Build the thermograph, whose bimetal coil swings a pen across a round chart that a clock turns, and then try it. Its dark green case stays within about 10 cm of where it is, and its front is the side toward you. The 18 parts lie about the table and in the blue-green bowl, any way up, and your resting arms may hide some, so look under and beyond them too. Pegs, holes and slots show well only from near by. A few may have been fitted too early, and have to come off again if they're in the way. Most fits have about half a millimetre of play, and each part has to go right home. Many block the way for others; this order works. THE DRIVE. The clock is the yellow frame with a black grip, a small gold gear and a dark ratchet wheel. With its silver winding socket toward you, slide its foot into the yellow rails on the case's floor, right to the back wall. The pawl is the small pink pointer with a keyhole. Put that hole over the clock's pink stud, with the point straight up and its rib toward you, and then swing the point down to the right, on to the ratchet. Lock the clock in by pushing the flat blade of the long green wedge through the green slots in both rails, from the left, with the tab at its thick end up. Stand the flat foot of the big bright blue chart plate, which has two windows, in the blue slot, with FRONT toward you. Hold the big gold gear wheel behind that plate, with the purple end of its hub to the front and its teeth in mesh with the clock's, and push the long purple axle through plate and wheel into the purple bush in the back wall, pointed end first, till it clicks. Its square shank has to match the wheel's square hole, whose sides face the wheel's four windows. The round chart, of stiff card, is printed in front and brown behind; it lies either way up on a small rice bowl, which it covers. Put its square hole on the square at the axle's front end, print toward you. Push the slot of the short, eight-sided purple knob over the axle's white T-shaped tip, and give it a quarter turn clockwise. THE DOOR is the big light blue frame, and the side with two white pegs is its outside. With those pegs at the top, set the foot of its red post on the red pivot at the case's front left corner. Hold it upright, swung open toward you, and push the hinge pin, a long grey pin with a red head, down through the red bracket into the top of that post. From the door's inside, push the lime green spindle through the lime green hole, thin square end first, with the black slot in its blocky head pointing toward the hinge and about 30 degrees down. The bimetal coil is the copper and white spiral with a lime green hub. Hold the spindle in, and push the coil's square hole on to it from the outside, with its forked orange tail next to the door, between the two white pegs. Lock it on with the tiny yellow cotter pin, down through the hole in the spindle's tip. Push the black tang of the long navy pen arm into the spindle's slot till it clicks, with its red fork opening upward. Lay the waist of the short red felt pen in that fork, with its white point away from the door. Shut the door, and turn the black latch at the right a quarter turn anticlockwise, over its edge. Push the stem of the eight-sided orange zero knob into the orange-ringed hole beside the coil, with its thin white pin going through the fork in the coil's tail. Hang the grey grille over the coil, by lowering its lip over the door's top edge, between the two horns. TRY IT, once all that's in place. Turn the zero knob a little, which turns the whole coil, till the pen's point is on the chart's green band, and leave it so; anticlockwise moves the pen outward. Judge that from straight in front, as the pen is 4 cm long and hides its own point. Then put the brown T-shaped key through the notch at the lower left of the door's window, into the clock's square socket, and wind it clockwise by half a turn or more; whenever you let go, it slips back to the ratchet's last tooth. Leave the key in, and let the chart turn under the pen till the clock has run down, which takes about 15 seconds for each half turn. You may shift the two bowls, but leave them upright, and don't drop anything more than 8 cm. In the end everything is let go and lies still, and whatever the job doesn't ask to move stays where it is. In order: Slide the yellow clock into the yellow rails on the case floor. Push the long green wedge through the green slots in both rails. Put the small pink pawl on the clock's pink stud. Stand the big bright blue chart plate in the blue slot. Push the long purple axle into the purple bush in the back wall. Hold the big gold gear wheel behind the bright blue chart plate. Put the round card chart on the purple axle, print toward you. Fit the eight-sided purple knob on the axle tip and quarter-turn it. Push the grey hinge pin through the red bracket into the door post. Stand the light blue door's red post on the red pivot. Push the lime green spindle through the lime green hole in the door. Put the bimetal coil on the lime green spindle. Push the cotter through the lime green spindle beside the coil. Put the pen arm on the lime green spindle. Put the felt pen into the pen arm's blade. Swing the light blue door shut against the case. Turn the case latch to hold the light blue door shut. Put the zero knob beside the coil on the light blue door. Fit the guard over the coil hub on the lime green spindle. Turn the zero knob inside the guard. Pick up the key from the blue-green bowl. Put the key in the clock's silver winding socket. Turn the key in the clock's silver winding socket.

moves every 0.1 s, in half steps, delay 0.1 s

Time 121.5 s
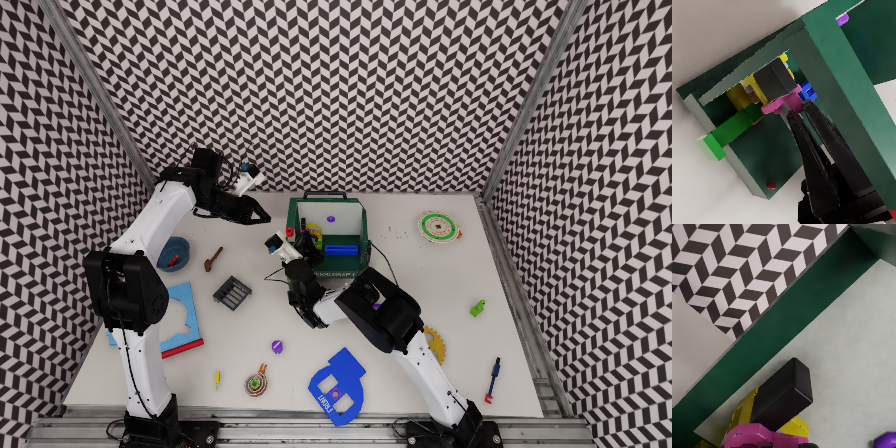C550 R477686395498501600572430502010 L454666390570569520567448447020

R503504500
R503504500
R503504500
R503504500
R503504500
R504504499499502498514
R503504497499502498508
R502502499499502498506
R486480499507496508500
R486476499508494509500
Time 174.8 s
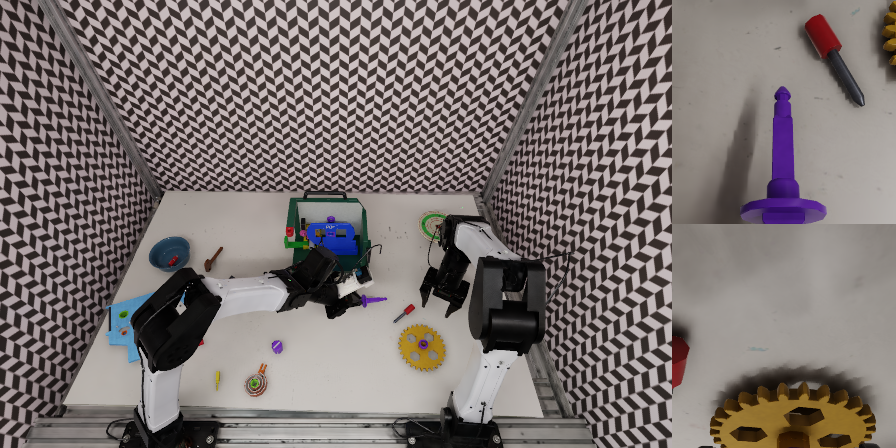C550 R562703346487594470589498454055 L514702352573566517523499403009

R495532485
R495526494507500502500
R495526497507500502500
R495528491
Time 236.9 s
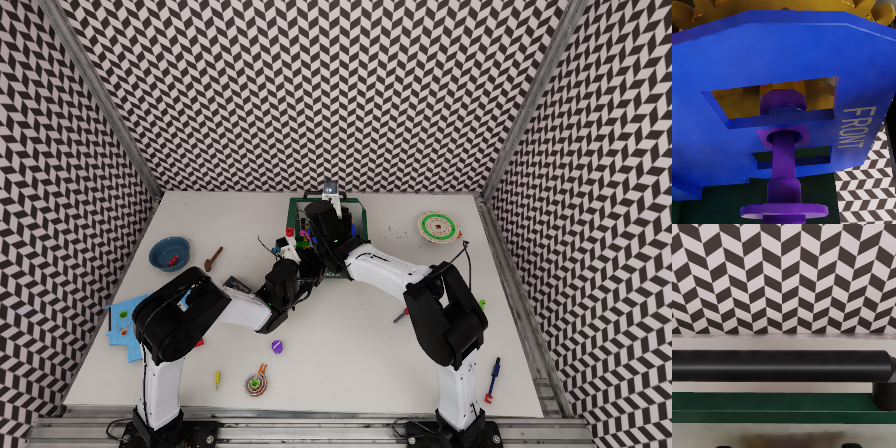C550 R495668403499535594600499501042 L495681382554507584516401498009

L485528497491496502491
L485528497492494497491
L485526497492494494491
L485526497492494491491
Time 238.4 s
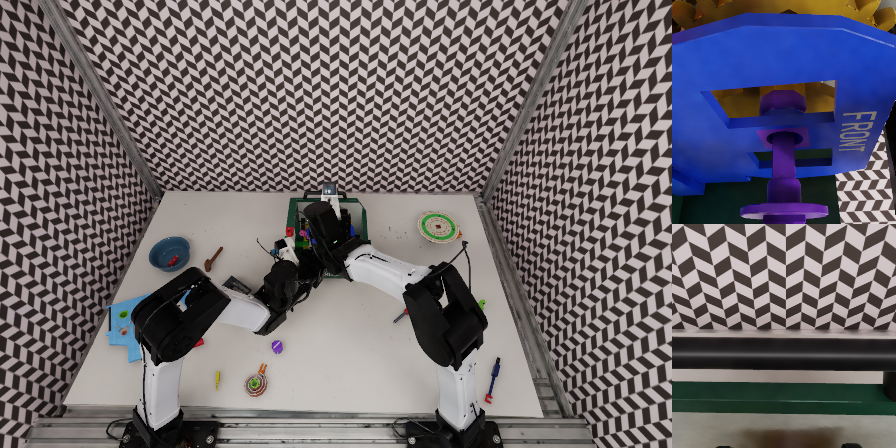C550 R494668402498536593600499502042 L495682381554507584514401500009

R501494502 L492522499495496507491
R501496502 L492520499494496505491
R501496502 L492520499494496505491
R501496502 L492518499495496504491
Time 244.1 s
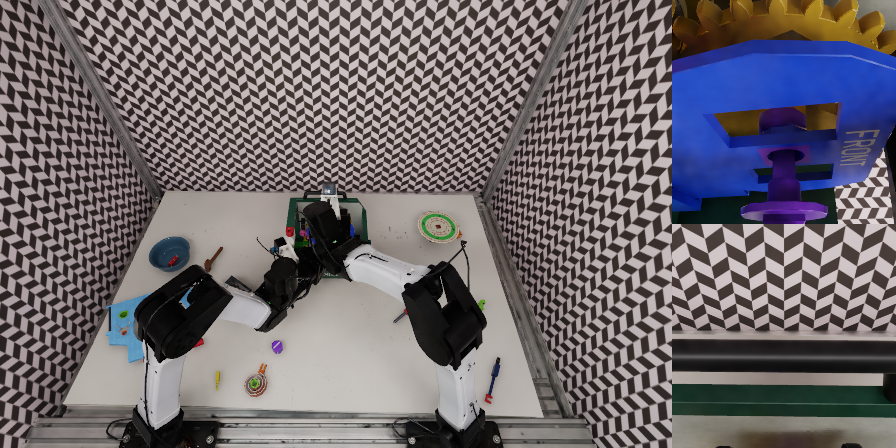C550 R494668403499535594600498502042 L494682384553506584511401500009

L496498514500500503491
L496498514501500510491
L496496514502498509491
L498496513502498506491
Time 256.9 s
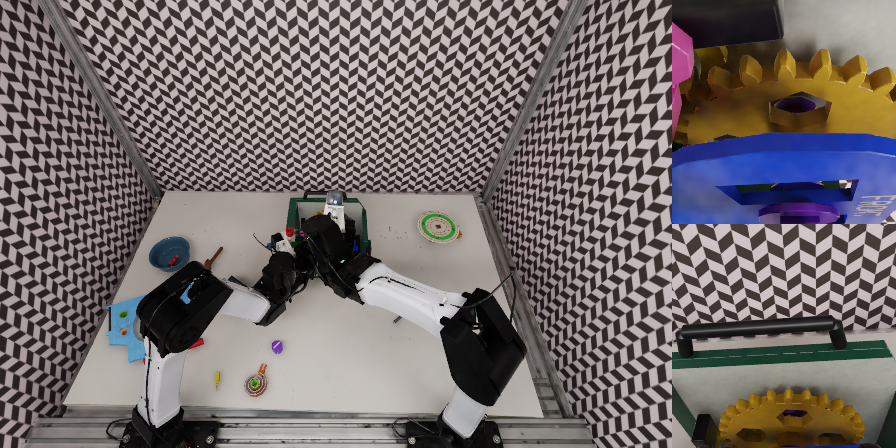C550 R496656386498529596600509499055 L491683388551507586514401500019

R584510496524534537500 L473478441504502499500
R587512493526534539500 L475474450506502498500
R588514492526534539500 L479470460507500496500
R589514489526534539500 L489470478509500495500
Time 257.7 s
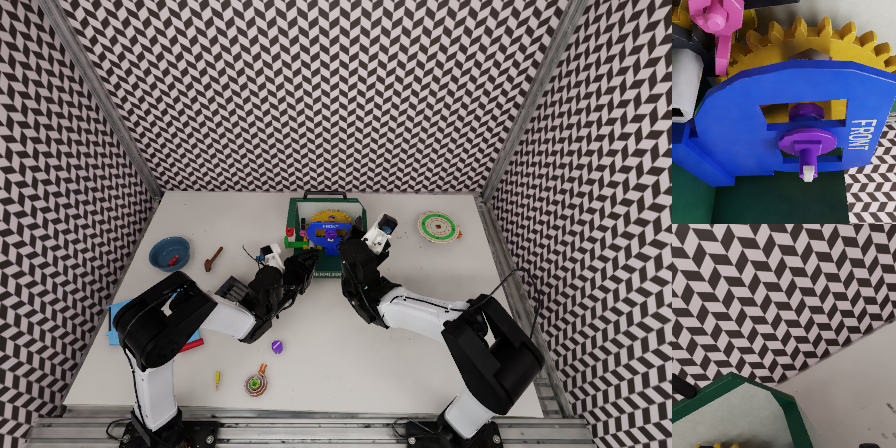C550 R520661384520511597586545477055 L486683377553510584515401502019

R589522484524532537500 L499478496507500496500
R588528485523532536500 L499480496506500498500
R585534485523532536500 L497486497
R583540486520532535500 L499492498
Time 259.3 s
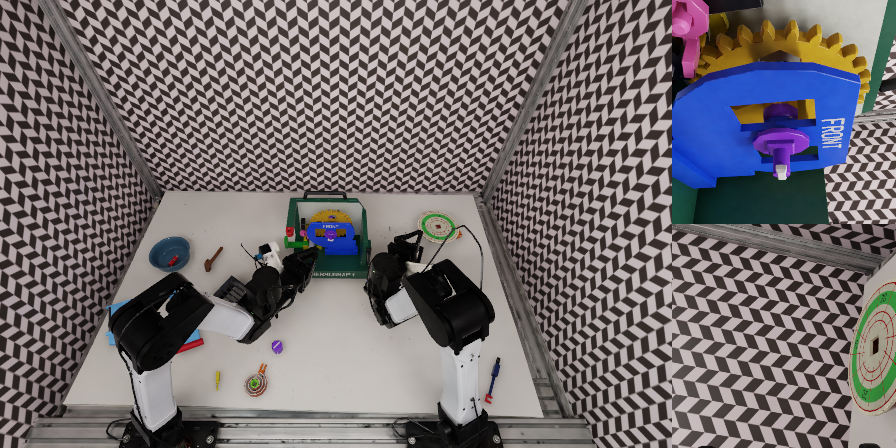C550 R555681387566499575517598486055 L485680377553506585514401499019

R527560498509514513500
R524554495509514513500
R524562495506514510500
R525562492502512509500
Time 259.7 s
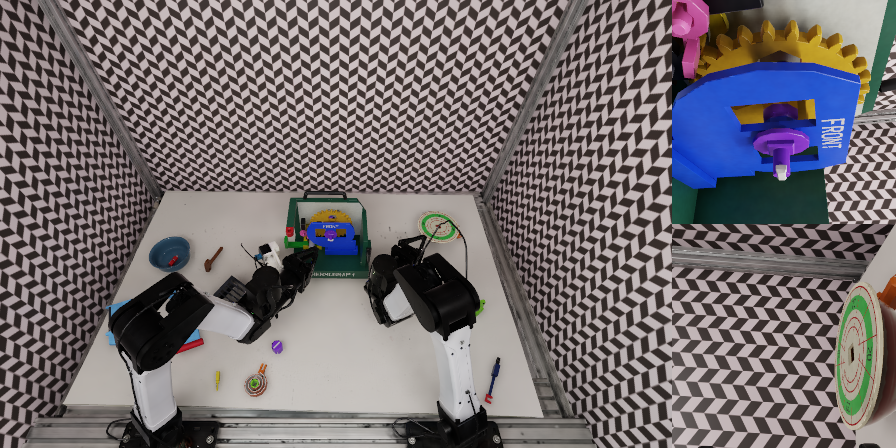C550 R558687389570499571506600495055 L485680377553506585514401499019

R521550490498510504500
R519544491497508503500
R516544491496508501500
R518548493494508500500
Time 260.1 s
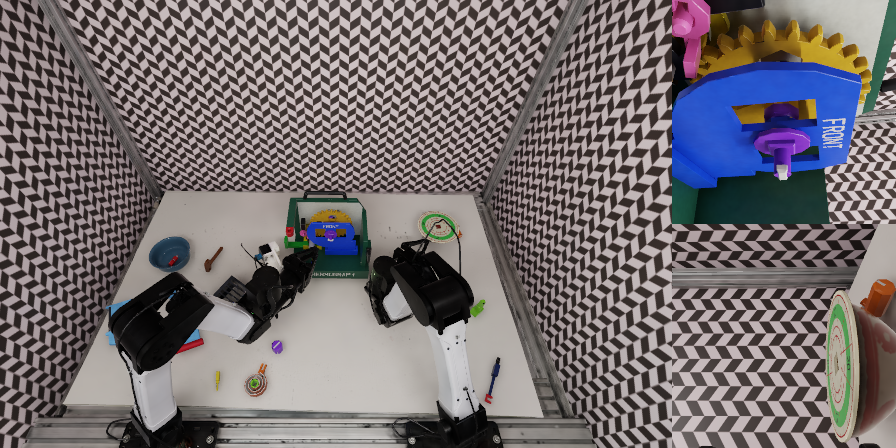C550 R560690389573499569501600500055 L485680377553507585514401499019

R518550490494508500500
R518550490494508500500
R518546490492506499500
R513542491490506498500
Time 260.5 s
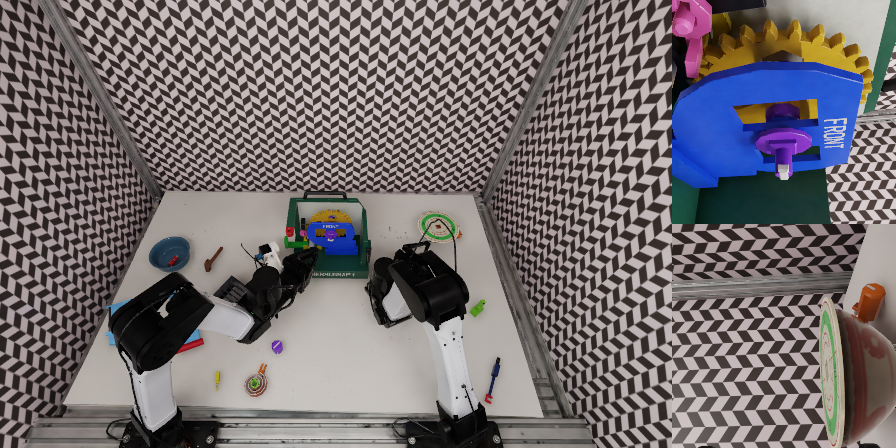C550 R561693389574499567498600504055 L485680377553507585514401499019

R512536490489504496500
R511536491486504493500
R509538489483502493500
R509538489483502493500
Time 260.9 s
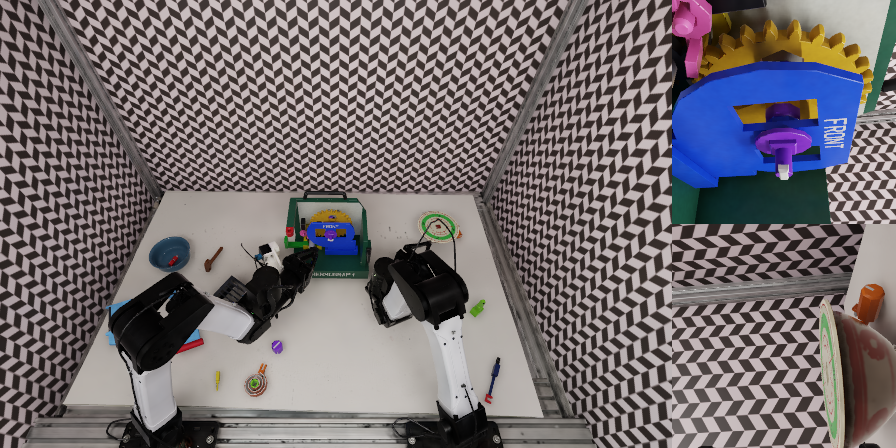C550 R561693389575499566496600506055 L485680377553507585514401499019

R508534491486502493500
R508526491488502495500
R506516492490502495500
R503506495
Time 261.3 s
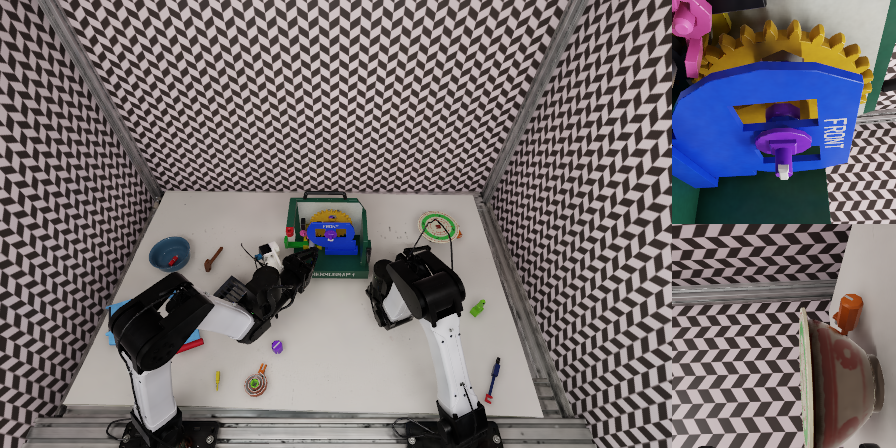C550 R562697388575501566498600501055 L485680377553507585514401499019

hold
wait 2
R514502517
R530504532499498498500
R527504532
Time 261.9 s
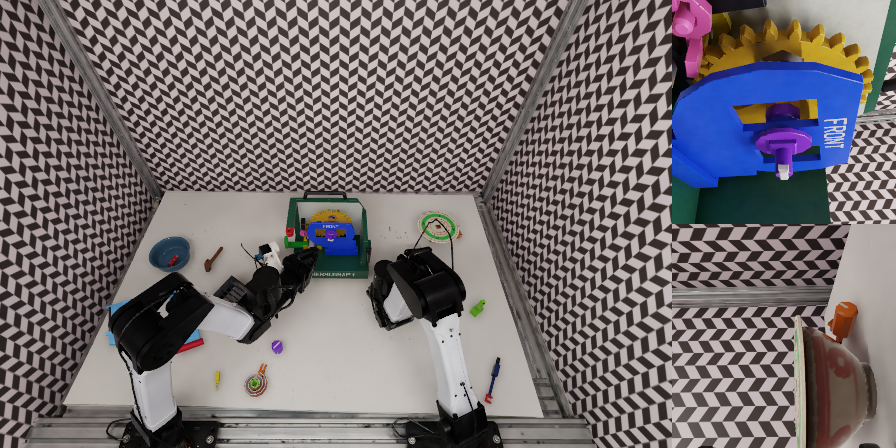C550 R564698388577501564499600499055 L485680377553507585514401499019

R523504539502494499500
R514502538503492500500
R514502541503492500500
R512498532506494500500
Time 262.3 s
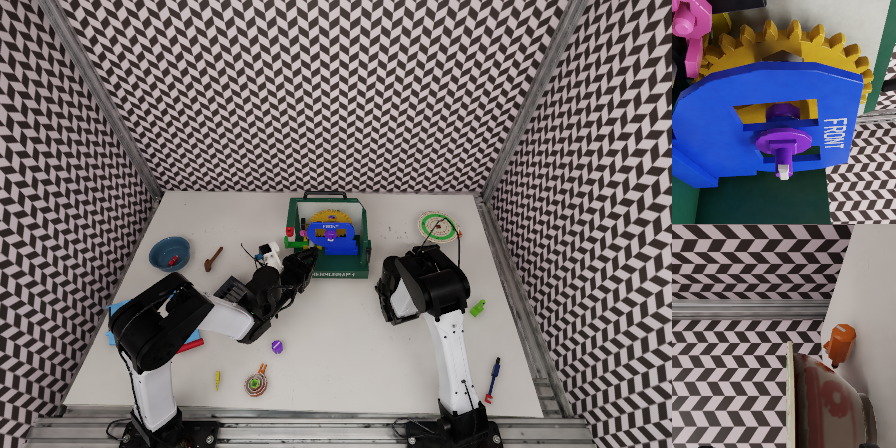C550 R570700391578501563500600498055 L485680377553507585514401499019

R511498531504494502500
R505498527504492502500
R505496527504494502500
R505496527506494500500
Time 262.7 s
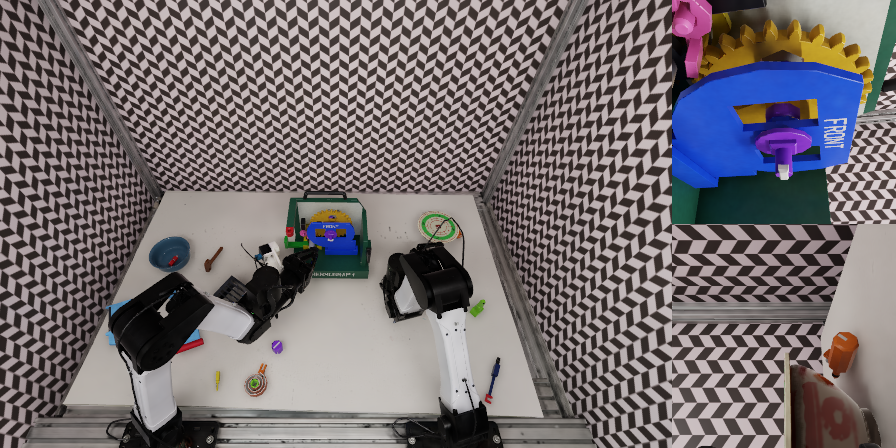C550 R573700394578501563500600498055 L485680377553507585514401499019

R505498527506494500500
R505498524504494502500
R504494523506494500500
R499492520506494500500
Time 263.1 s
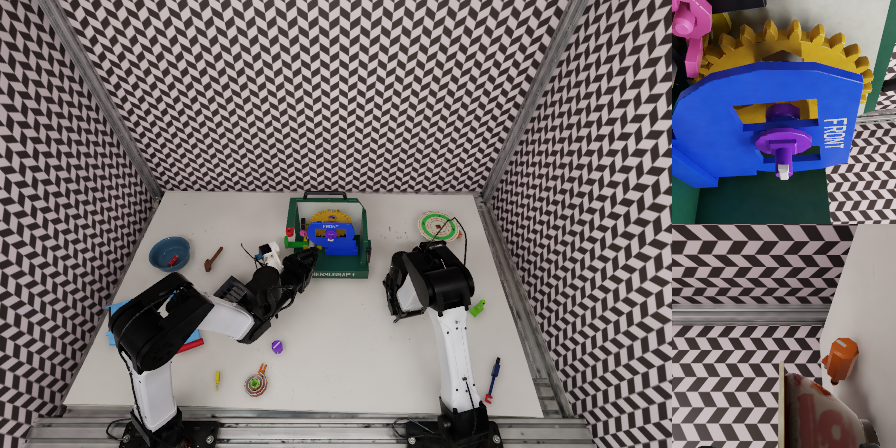C550 R576701396578501563500600497055 L485680377553507585514401499019

R494492518506494500500
R492492515506494500500
R493490514507496502500
R493490514507496502500
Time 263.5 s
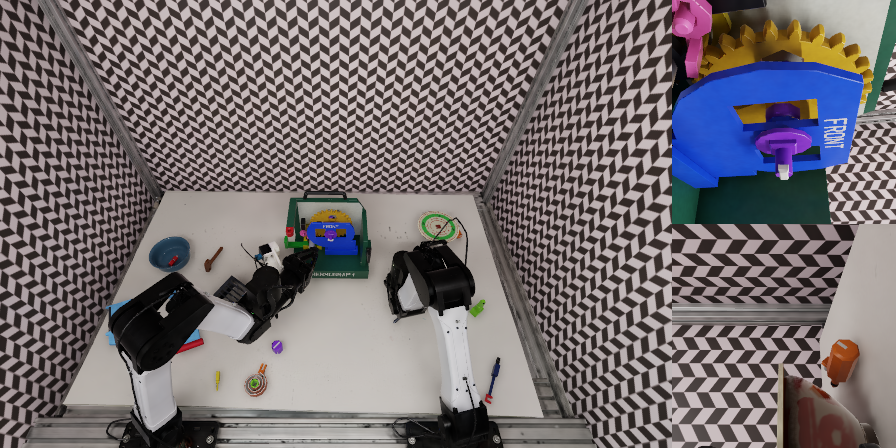C550 R576701396577501563501600497055 L485680377553507585514401499019

R493490514507496502500
R494492511505496503500
R495496507
R497498503
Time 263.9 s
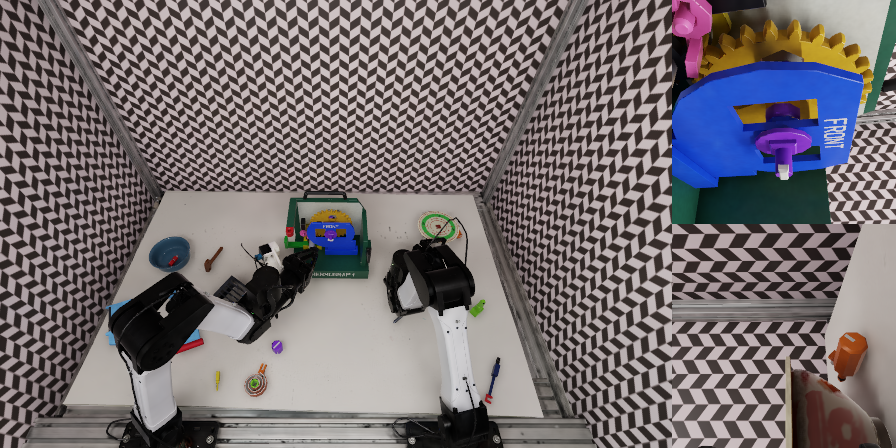C550 R575700398577500564500600499055 L485680377553507585514401499019

hold
hold
hold
R504500507
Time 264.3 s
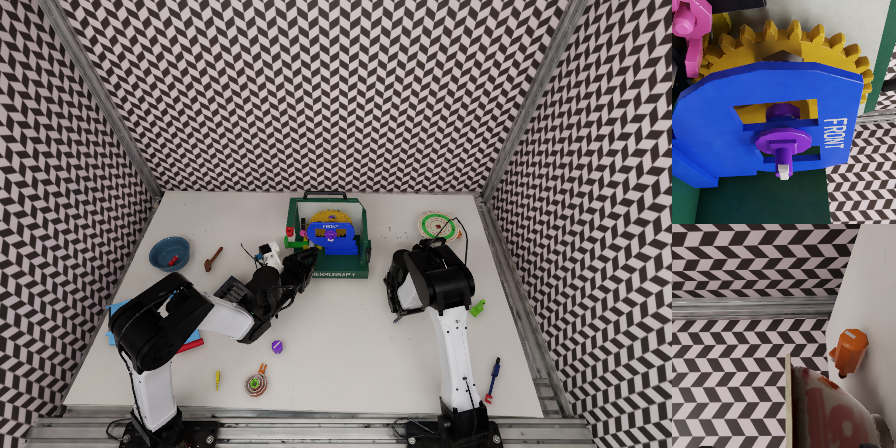C550 R575700398576500565500600500055 L485680377553507585514401499019

R508500512499498498500
R516500515
R520504514
R519506513
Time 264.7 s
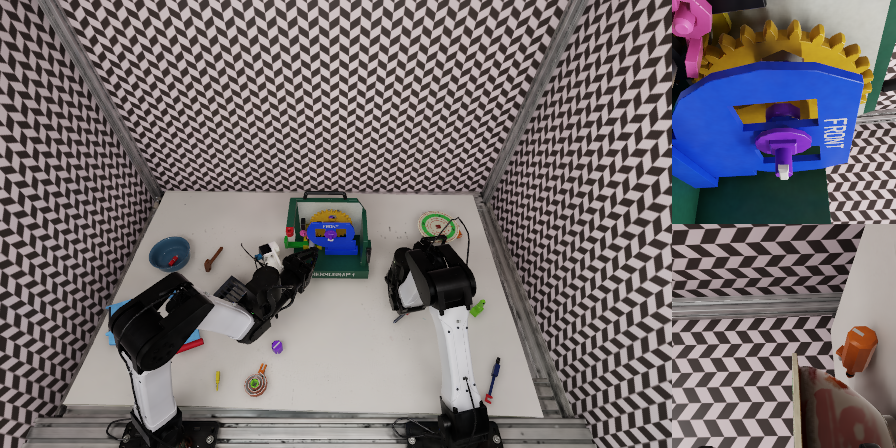C550 R576699400576500565499600502055 L485680377553507585514401499019

R516510513
R511510509
R514510507496500498500
R515510508
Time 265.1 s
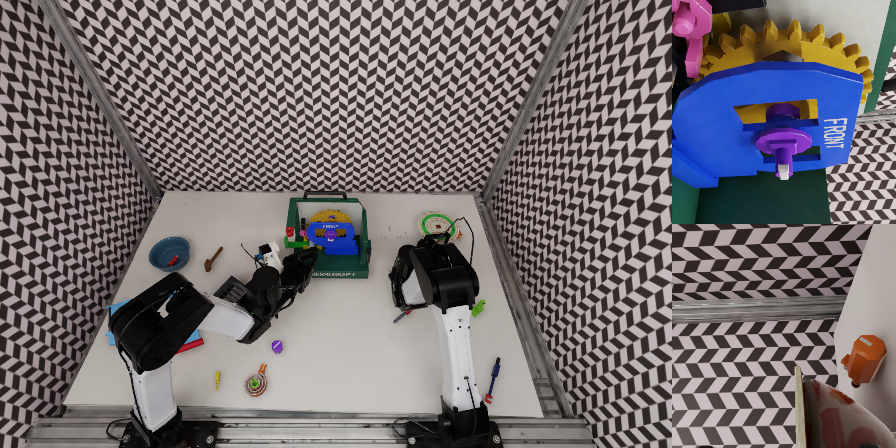C550 R579699402576500565499600502055 L485680377553507585514401499019

R515508508
R511508504
R506508500
R502508499
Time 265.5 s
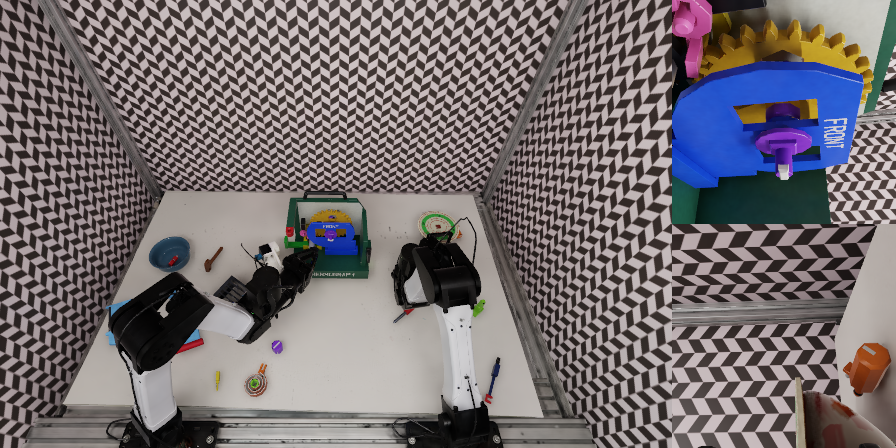C550 R581699403576500565499600502055 L485680377553507585514401499019

R502508499
R502508499
R502508499
R502508499
R502506499
R502504499
hold
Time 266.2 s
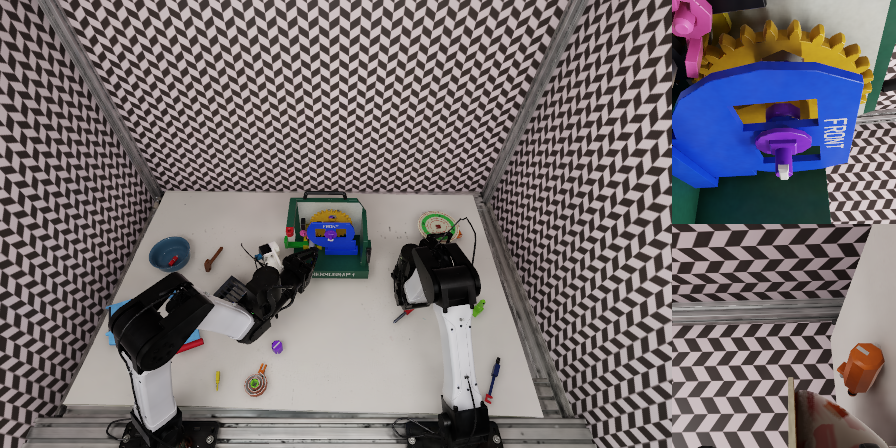C550 R581700403576500565499600501055 L485680377553507585514401499019

hold
R502500499499502498460
R500500500499502498460
R500500500500502500464
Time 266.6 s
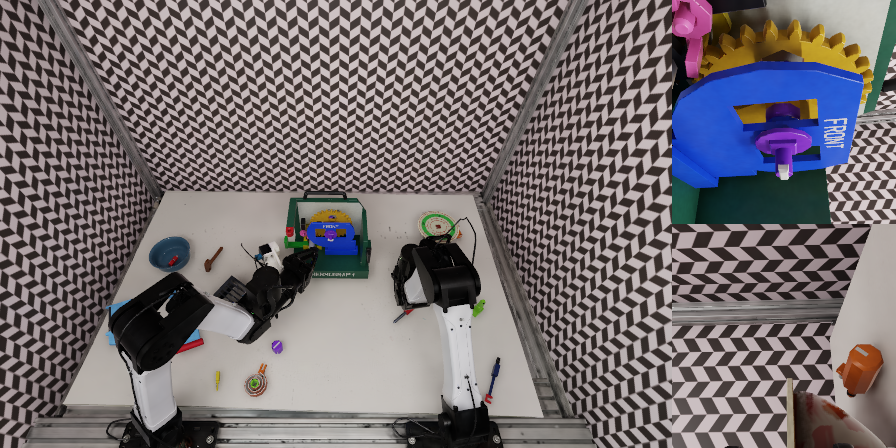C550 R581700403576500565499600500026 L485680377553507585514401499019

R500498500500500500484
hold
hold
hold
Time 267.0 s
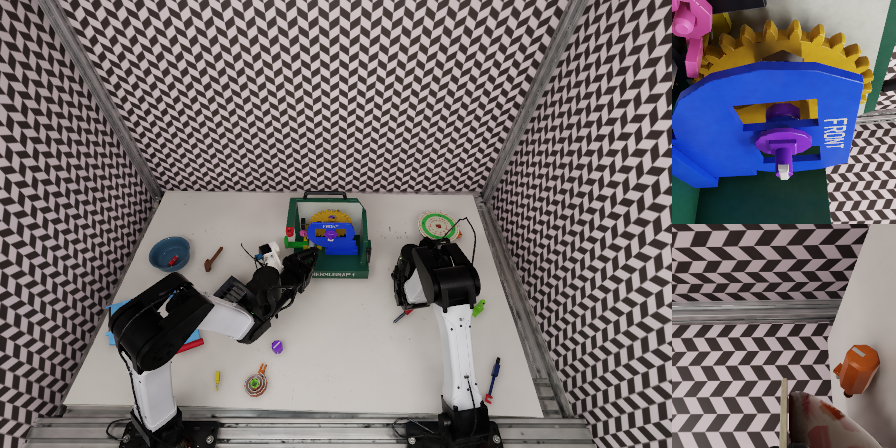C550 R581701403576500565500600500003 L485680377553507585514401499019

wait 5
R497478503497498497498 L492508478498514507531
R494460505493494495498 L482518458496530514531
R487438509495488494498 L466522442494538521517
R481420511498484491498 L452508441497540521500
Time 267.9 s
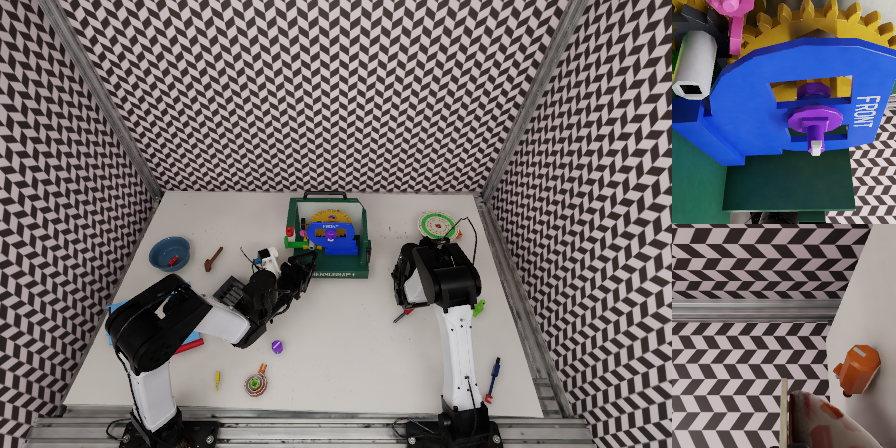C550 R580699403575501566501600497003 L483685373558513581519402503049

R481428511499484490498 L464496449500536516500
R477440510498480489498 L463502445499536514500
R473446505495478485498 L459512443496534517500
R468438506497476484498 L444516438494534518500
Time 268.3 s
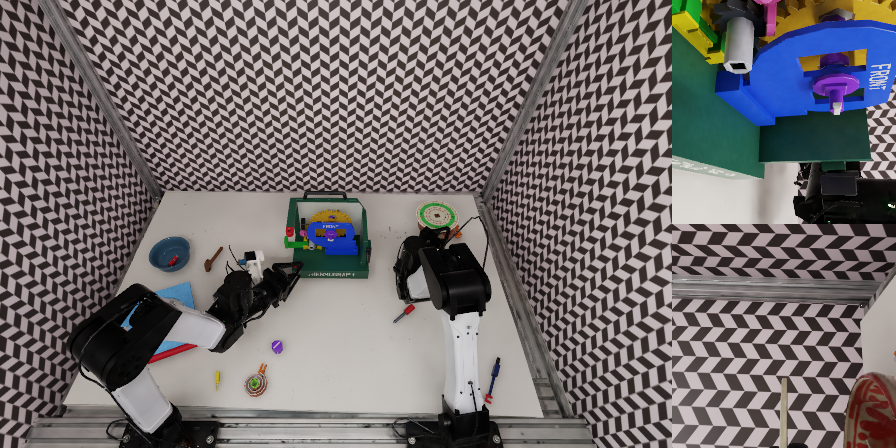C550 R578689405570498571505600497003 L474687365567520571527404503049

R473442505500480487498 L461508452496528514500
R470436505503478485498 L462508451496530514500
R469436501501476483498 L457516444495532515500
R463428497503474482498 L439522436493532517500
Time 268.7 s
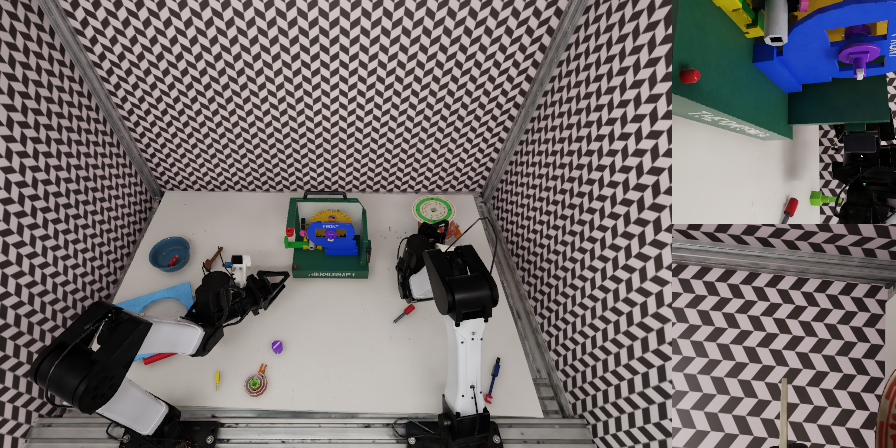C550 R575683406563495578512599496003 L465689359573528563533406503049

R467432499505478485498 L456516446495526512500
R465426496508478482498 L459516443493528514500
R462424493509474479498 L452518441493528514500
R458418488509472477498 L436516439493524517500
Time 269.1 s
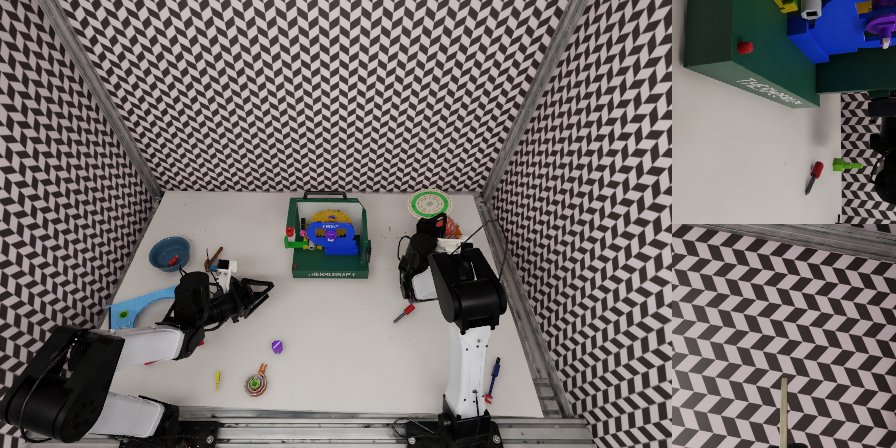C550 R572675406554491583521598497003 L456691353576534556540408503049

R450402485513470473498 L439510445496522520500
R445394479516468470498 L449504447494524524500
R449408478513472473498 L462498459496522520500
R445410473515470471498 L480490467497524524500
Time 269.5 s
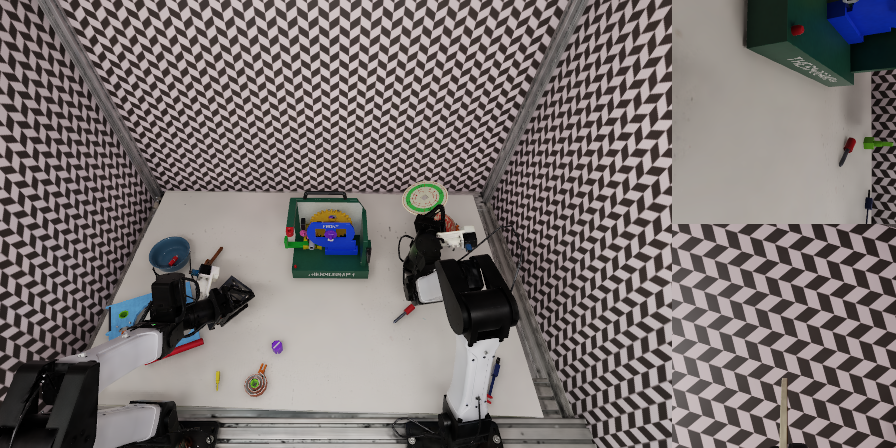C550 R567664404542483589533594503003 L444692347574544551550413503049

R438408471517468467498 L494490466497526527500
R444424472515472471498 L501490470497522524500
R437426470516468470498 L506492471496522530500
R432430467515464466498 L512496468495524534500
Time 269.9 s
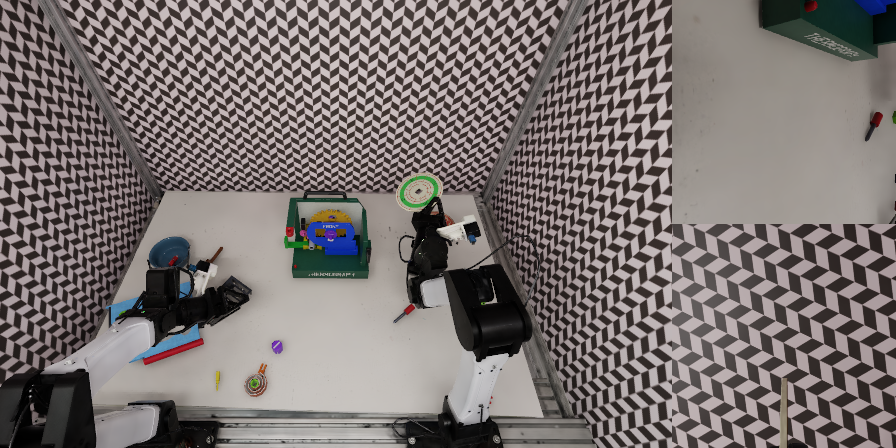C550 R561654401528475593545589511003 L442691344573553543560420499049

R426440466513458463498 L518492469494528539500
R423446469514456461498 L516492470495528544500
R425458472511454461498 L514496467492526546500
R425470475508454461498 L511502464491526548500
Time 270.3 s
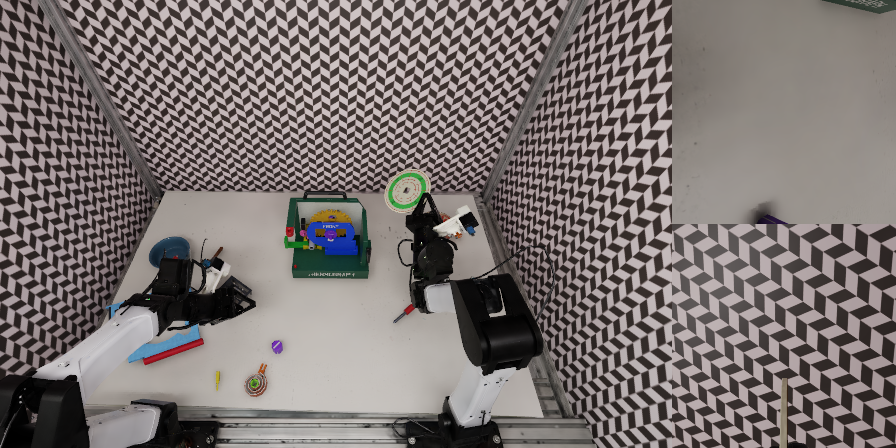C550 R552648398505469595556580523003 L447690341567567532573432490049

R431470472507456459498 L508504464489524549500
R433472471507456459498 L507506465489524549500
R433476471507456459498 L505504466489524549500
R433480471504456459498 L502504466489522549500
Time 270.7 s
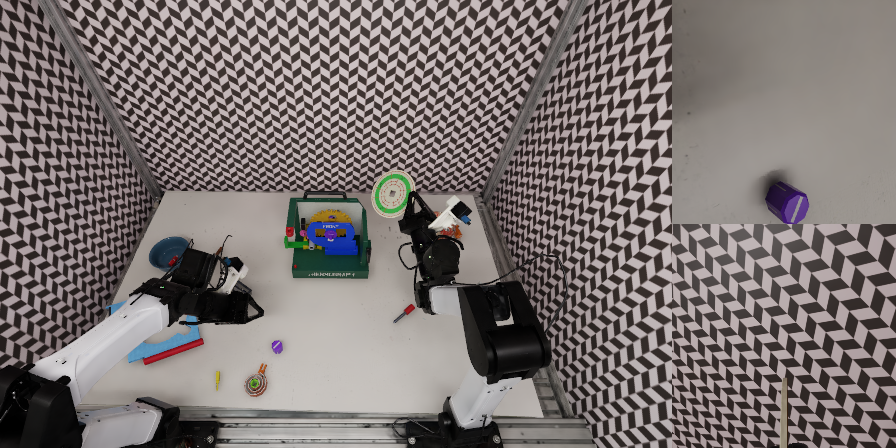C550 R543645396480468593563568537003 L451690336554581521584449480049

R435482471504456459498 L502502466489522549500
R435476471506456461498 L502500466489522549500
R437468473508456461498 L502498466489522549500
R437466473508456461498 L501498467489522549500
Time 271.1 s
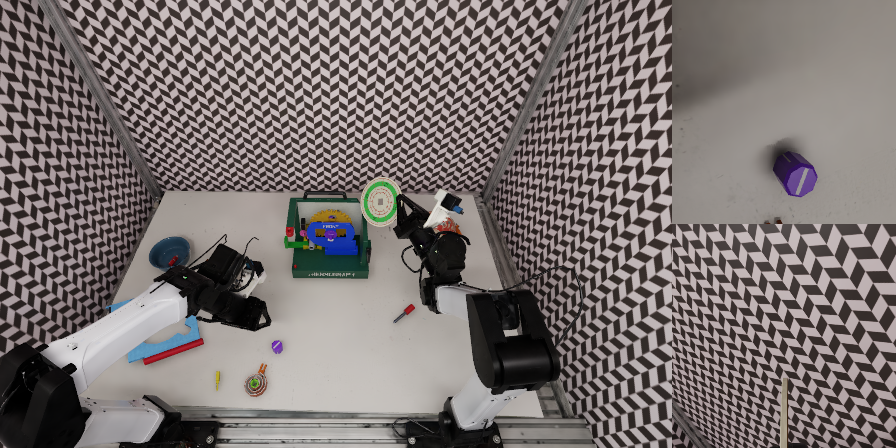C550 R534645393456476586566556550003 L455691332537592511589468469049

R438468471508456461498 L500498466489522549500
R441470472507456462498 L500496466490522546500
R443474470507456462498 L504494470491522545500
R444476469506456461498 L508492472491520542500
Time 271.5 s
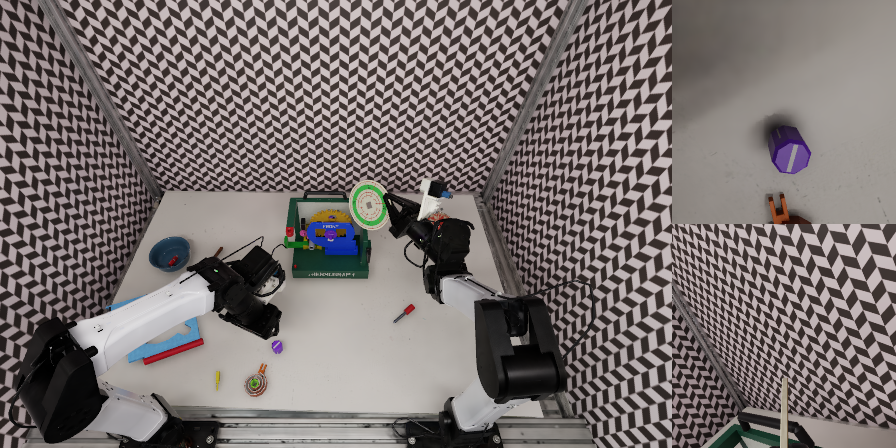C550 R526642390435484574563543565003 L460691328518598504588485456049

R446476468507458462498 L509492479493516532500
R447476466507458462498 L506494482494512526500
R449482465508458461498 L494494487494504518500
R447488464508458461498 L488492492496500514500
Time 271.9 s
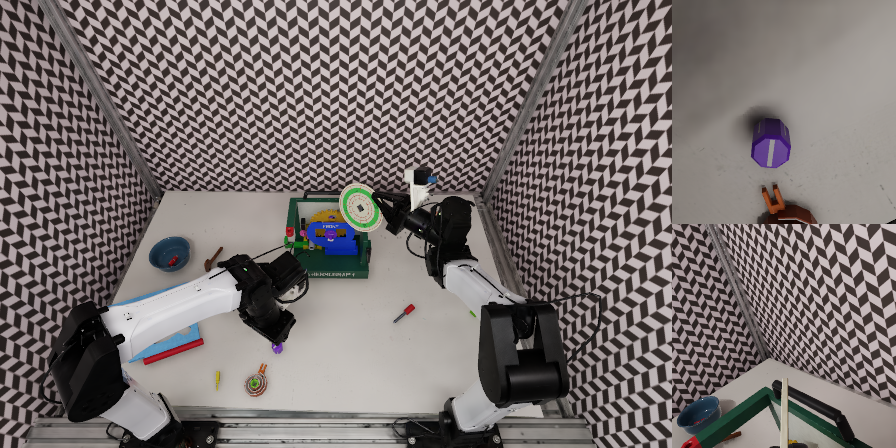C550 R519639388420496559556530577003 L465691326506600501584496446049

R448502461508458461498 L485492492498498510500
R443518459507456462498 L486490493497498508500
R442544458504454462498 L489490494497498505500
R443568462499456462498 L489490494497498505500
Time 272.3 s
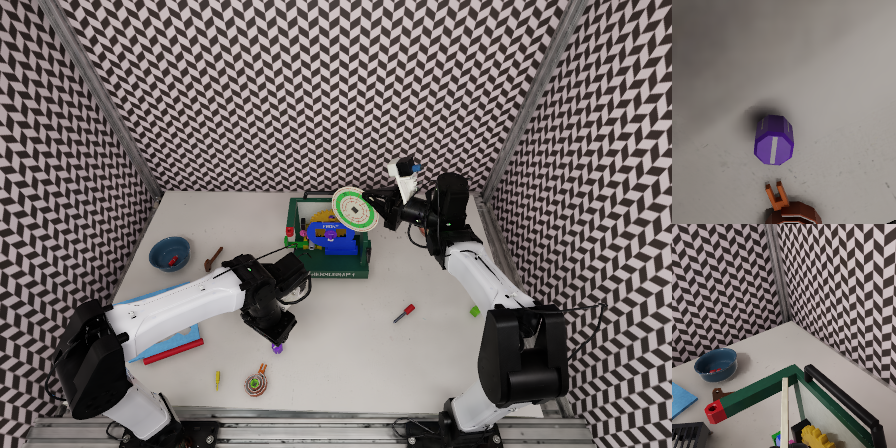C550 R512637385411509544545514588003 L465691325503600501584498446049

R446582462496456461498 L490494495497498505500
R448582461496456461498 L492496497
R446564468500458466498 L496498498
R444548475504460470498
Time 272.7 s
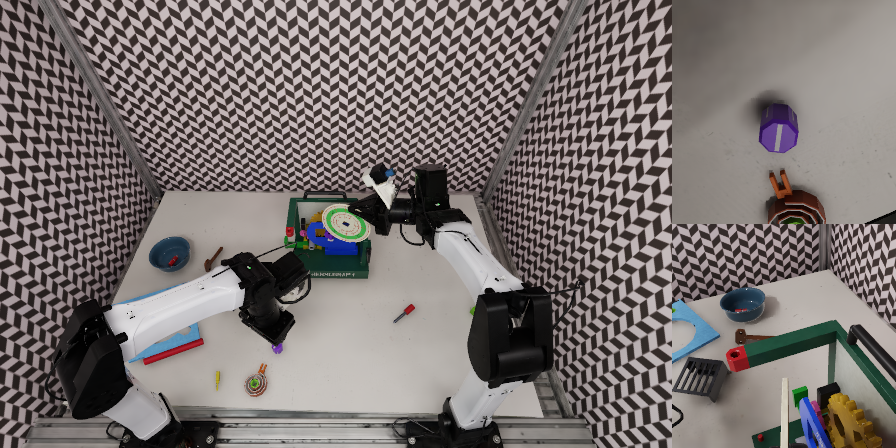C550 R505647382407527526529507595003 L464690325501600500584499446049

R458532476501470480498
R468532475500474482498
R473534475498478483498
R473532481498480483498
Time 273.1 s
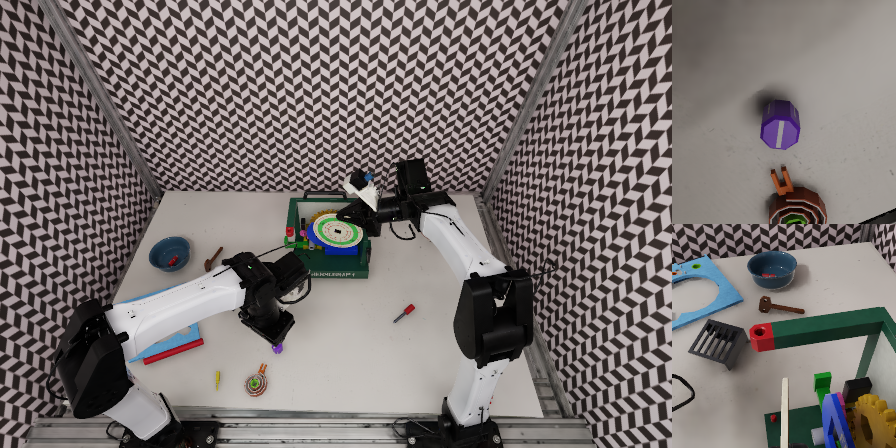C550 R499651381408537513515502599003 L463690324500600499584499446049

R473532481497482484498
R480526483497486487498
R483520486498488491498
R481518487498488491498
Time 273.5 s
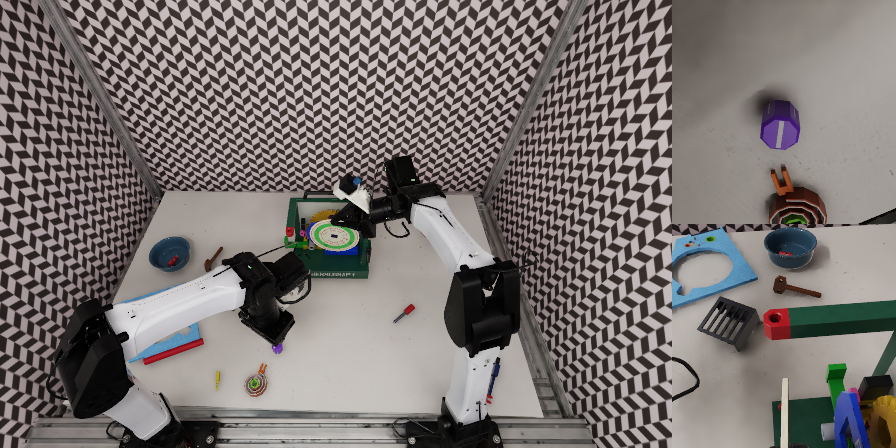C550 R496655379410544506507501600003 L463690324500600499584499446049

R478516490498488491498
R477516491498488491498
R480516489498490491498
R485512489498494494498
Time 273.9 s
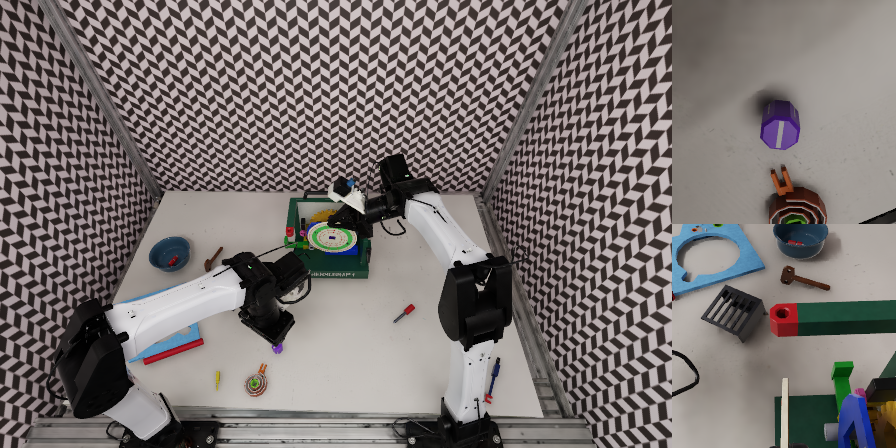C550 R494657379412547503502499600003 L463690324500600499584499446049

R489510491497496497498
R491506492
R491504492
R491504492
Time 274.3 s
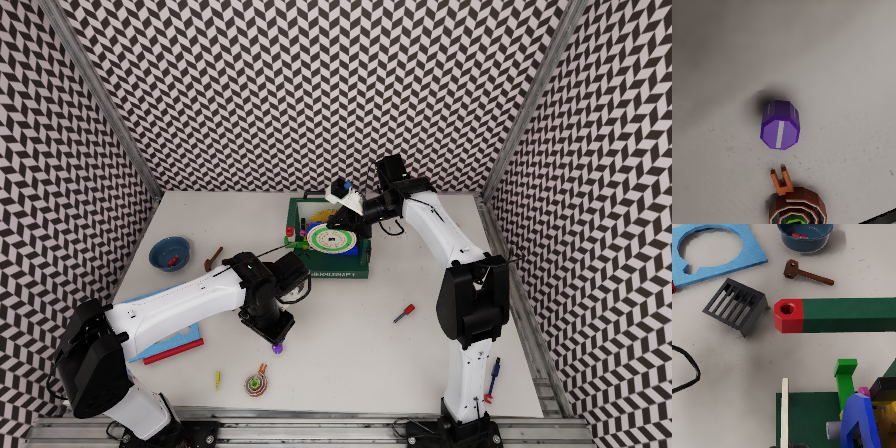C550 R493658379413549502501498600003 L463690324500600499584499446049

R491504492494496500498
R492504494
R493502495
R497500497
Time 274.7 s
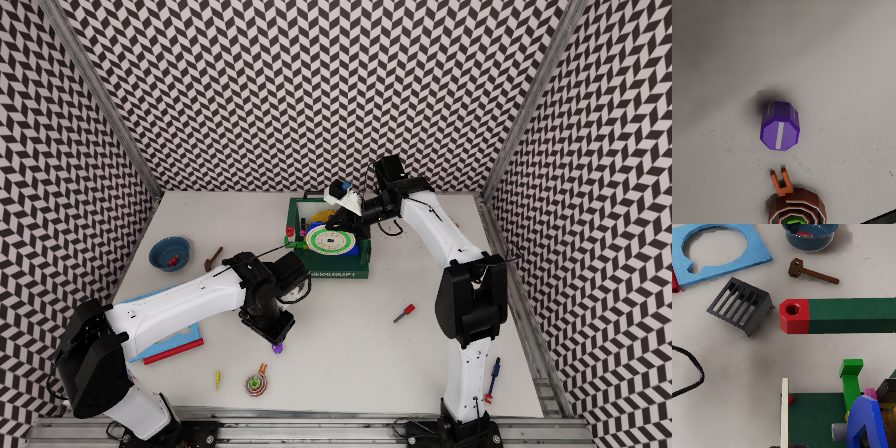C550 R493659378413550500500500600003 L463690325500600499584499446049

R499496498
R498494501
R498496501
hold
